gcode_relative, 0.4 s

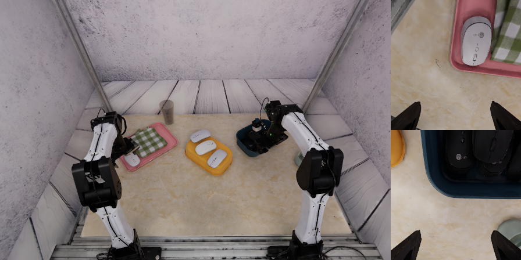R 418 -263 134, 8 0 -100, 53 -85 5, 85. L 362 386 129, 5 2 -100, 72 -69 2, 85. Camera -131 65 885, 66 1 -75, 0 -100 -1

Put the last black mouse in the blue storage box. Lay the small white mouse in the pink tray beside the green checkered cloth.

T1 G91 G1 X0.0 Y0.0 Z0.0 A0.0 B0.0 C0.0 S85.8
T2 G91 G1 X-0.4 Y-0.2 Z0.2 A0.0 B0.0 C0.0 S85.8
